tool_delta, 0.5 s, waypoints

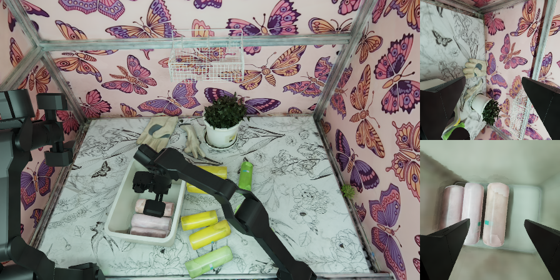R -200 782 383, -36 93 -4, 5 6 100, 80. L -400 508 472, 0 62 78, 2 -78 62, 86. Camera 883, -1 77 63, 100 1 0

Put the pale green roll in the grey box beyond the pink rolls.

R511495471496498487499 L500500500500500500500
